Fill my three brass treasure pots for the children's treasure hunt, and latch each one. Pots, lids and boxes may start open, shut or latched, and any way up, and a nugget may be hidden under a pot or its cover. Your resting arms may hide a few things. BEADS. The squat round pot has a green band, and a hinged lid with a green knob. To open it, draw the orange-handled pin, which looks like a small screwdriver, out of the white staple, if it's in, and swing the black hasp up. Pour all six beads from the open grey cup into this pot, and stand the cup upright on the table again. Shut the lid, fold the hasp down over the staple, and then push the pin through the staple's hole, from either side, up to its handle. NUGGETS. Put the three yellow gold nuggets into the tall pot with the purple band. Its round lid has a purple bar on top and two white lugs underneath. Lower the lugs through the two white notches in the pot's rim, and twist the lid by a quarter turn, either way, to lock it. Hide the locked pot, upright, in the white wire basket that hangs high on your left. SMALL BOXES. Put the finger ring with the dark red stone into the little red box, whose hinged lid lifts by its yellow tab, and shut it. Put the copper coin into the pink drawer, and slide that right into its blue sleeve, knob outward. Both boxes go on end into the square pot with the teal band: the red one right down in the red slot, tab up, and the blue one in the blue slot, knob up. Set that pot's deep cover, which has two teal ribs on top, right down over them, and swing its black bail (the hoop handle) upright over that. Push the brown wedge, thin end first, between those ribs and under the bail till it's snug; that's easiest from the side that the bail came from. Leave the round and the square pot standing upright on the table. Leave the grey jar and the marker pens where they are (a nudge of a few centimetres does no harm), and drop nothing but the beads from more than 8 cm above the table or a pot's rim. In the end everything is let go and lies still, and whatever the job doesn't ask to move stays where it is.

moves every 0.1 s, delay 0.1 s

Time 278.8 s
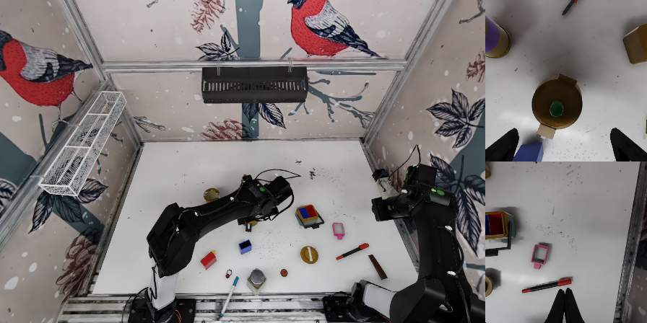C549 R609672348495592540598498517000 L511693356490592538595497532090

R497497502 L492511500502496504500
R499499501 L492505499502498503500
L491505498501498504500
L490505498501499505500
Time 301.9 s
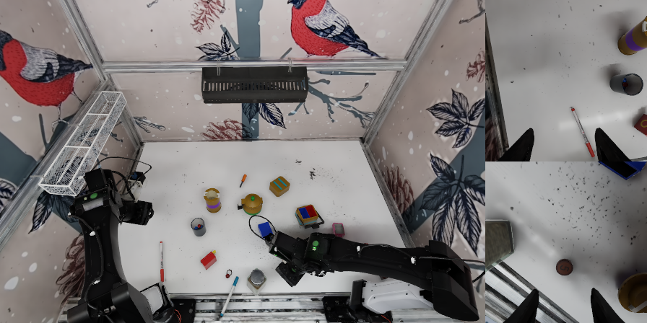C549 R539705310487598512570500572049 L421671344507591542599500485060

R495531502500499500500
R499528500500499499500
R501520500
R502513499
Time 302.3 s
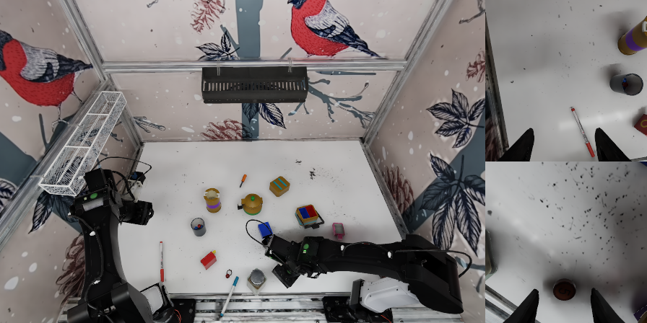C549 R538714311488599512570500571049 L421671344507591542599500485060

R501507499
R502506499
R503507498
R504507498
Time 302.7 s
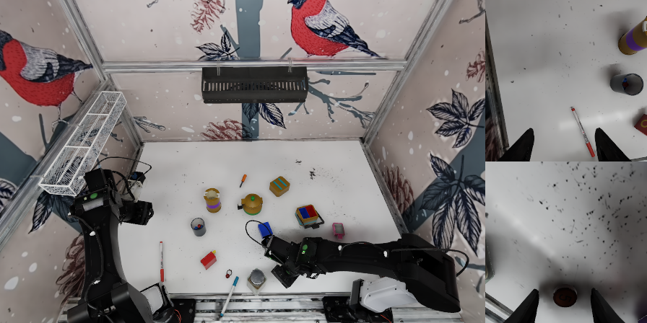C549 R537715311487598512570500571049 L421671344507591542599500485060

R504506498
R502504499
hold
hold
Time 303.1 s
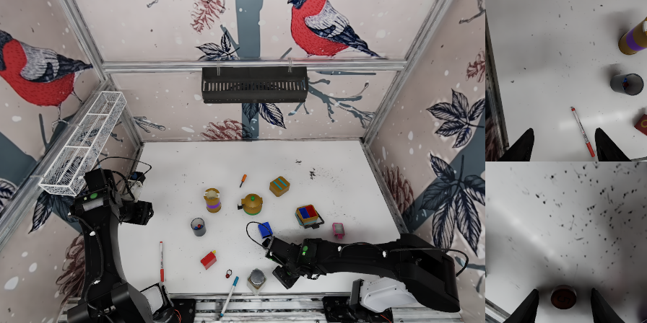C549 R538716311488599512570500572049 L421671344506591542599500485060

R500501500500499500495
R500501500500500500495
R501501500500500500492
R501501499499500499492
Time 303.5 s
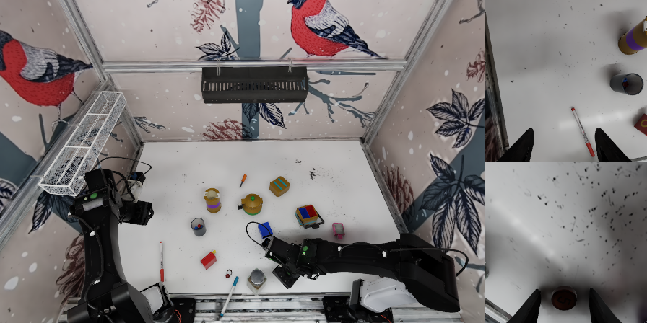C549 R538716311487598512569500572044 L421671344507591541599500485060

R502501499499500499492
R502501499499500499492
R503501499499500499492
R502501499499500499492
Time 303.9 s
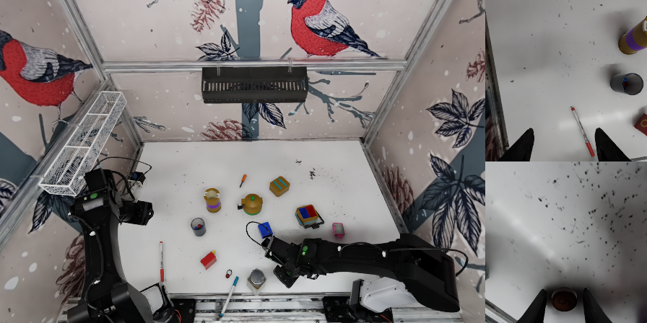C549 R537716311487598512569500573032 L421671344507591541599500485060

R503501498499500499492
R503501498499500499493
R503501498
R503501498
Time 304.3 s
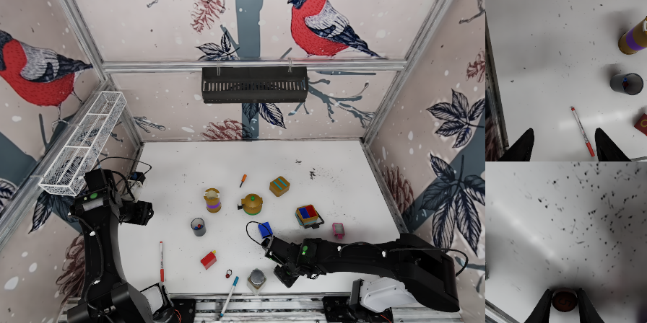C549 R537716311487598512569500573024 L421671344507591541599500485060

R503501498
R503501498
R503501498
R503501498
R503501498
R503501498
R503501498
R503501498
R503501498
R502501499
R502501499
hold
R510484496498495496500
R518467493497491493500
R529453507498490495500
R528442527501491503500
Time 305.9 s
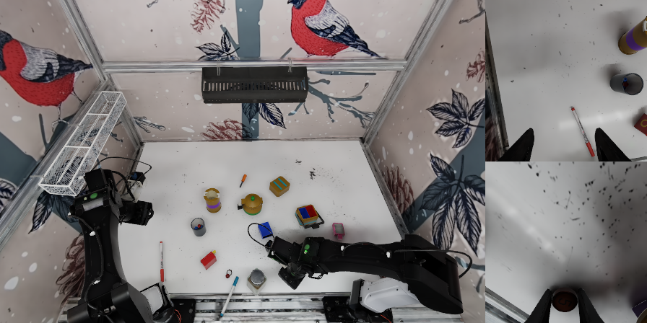C549 R543713309494600507566498575024 L421671344507591541599500485060

R535448543504493507500
R540457547505491506500
R545471547506490504500
R546479548506489504500
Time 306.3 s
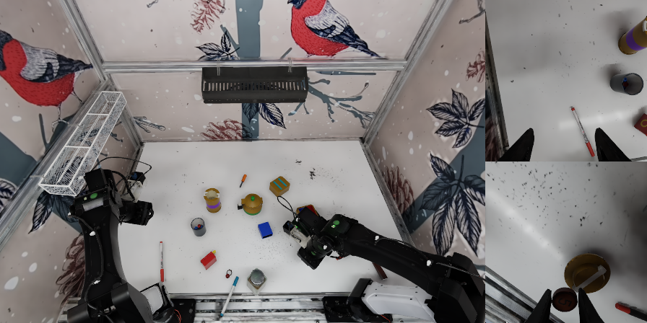C549 R558701321491599507568501573024 L421671344507591541599500485060

R548484552508490504500
R549484558510490504500
R550490563511492503500
R552496566512493502500
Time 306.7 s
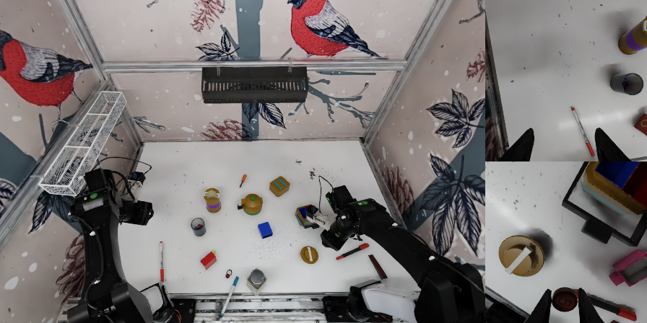C549 R577700334490599505571503571024 L421671344507591541599500485060

R545506556510495501500
R538512546508496501500
R521505534508496500500
R509496529509495500500
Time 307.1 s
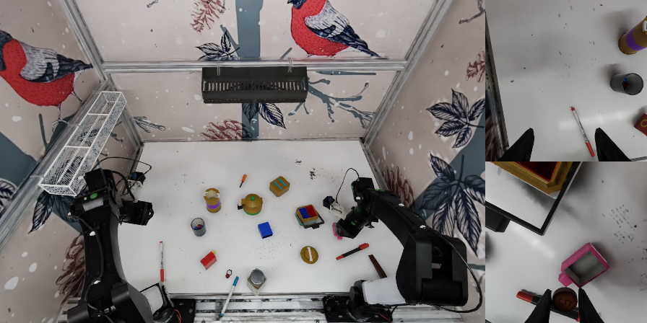C549 R593706344488599504572506569024 L421671344507591541599500485060

R502488526510496500500
R500487524510497500500
R500488522509498500500
R500488521508498500500
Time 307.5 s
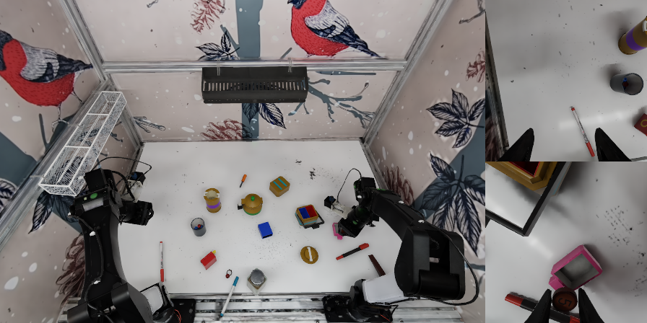C549 R594707346488599505570505571024 L421671344507591541599500485060

R500489518507499500500
R500493511504499500500
R500498504
hold
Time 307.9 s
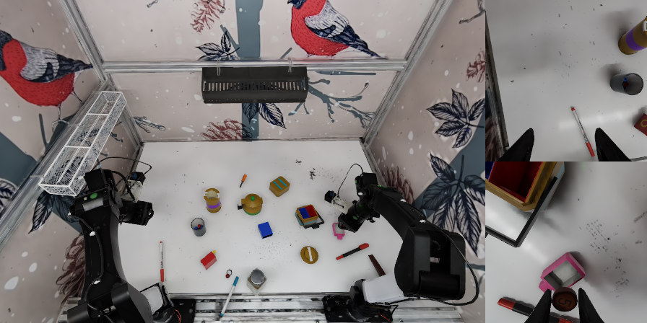C549 R594704350488599511569501572024 L421671344507591541599500485060

hold
hold
R498508502501501500500
R497517504502501500500
R497521500
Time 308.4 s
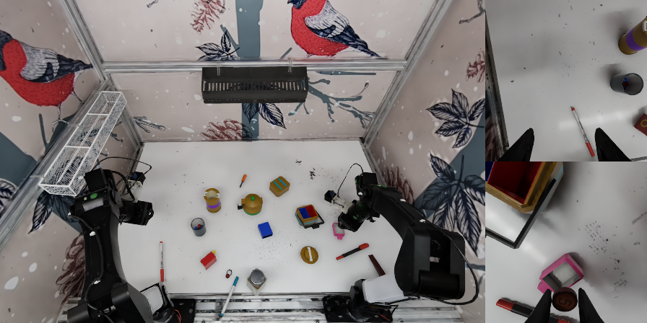C549 R594705351488598512569500572024 L421671344507591541599500485060

R496524493498500500500
R497516493
R497510495
R498507495
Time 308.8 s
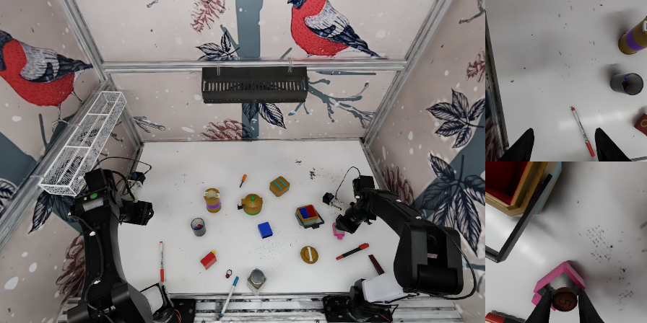C549 R594709352488598513569499573024 L421671344507591541599500485060

R498507493
R498507492
R498507492497501500500
R498505493
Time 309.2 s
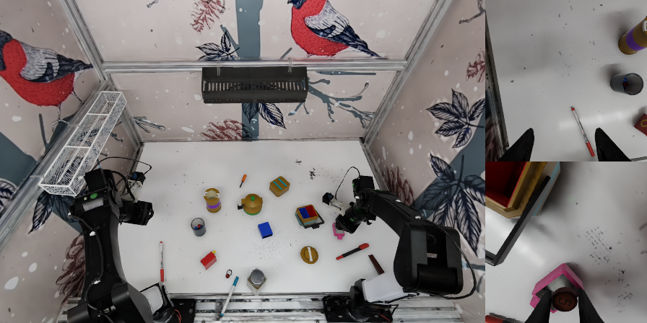C549 R594710352488598513569499573024 L421671344507591541599500485060

R499503496
R500502497
R501502498
R501501499
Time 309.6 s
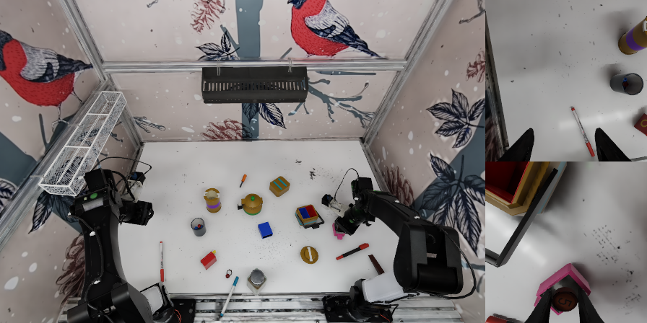C549 R593711350487599511569500572024 L421671344507591541599500485060

hold
R501500499500500500509
R501500499500500500509
R501500500500500500506
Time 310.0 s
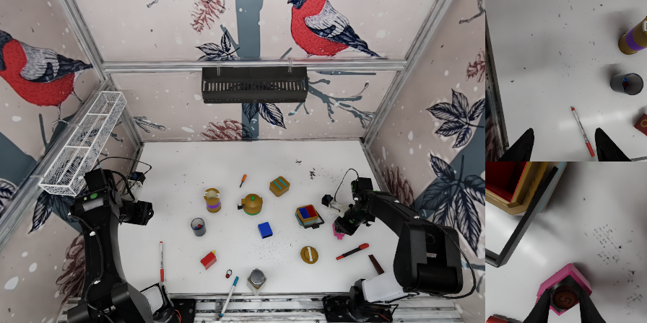C549 R593711350487599511569501572029 L421671344507591541599500485060

hold
hold
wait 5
R500486503505509501500
R500472505509518503500
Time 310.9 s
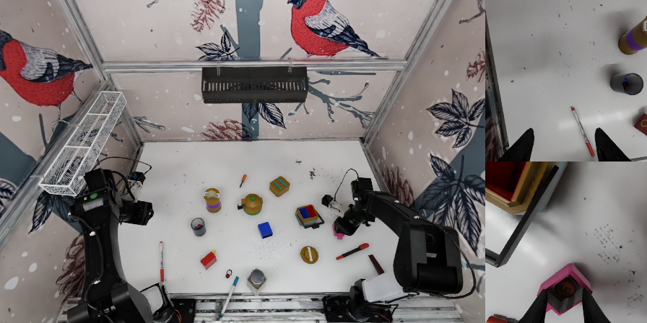C549 R593711350487599511570501572032 L421671344507591541599500485060

R500473496514528505500
R501480484516535507500
R502493474515540509500
R503497476516542509500
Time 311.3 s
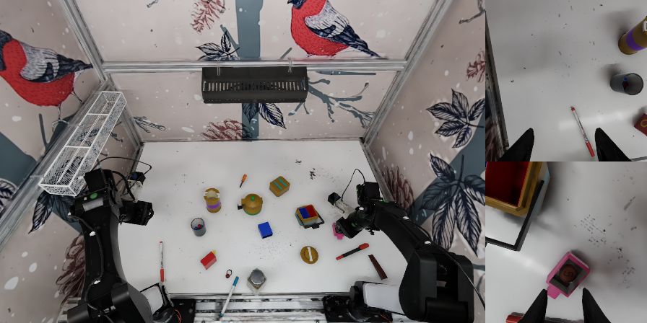C549 R593705346489596526585495553032 L421671344507591541599500485060

R506497480518544508507
R509496481519546506507
R504494486521538506505
R497491490523529506500
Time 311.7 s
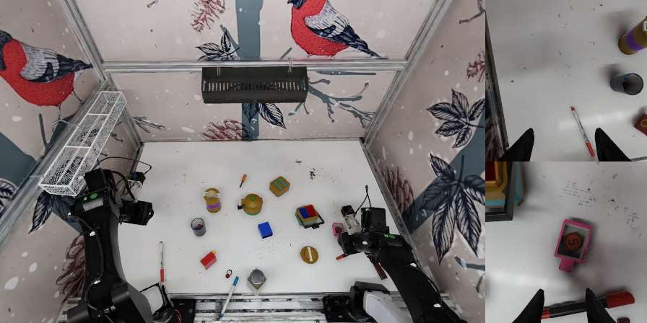C549 R593706335497590543599496516039 L421671344507591541599500485060

R498492498517520505500
R502493502510514503500
R506496505504510502500
R506497505503507500500
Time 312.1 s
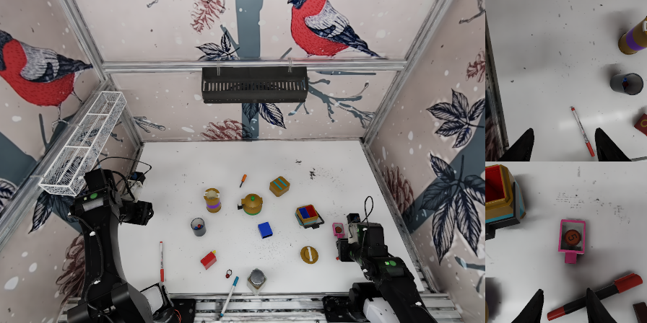C549 R591705332501582557600500499040 L421671344507591541599500485060

R504496506504505500500
R503496506504503500500
R502496506504502500500
R501495506504501500500
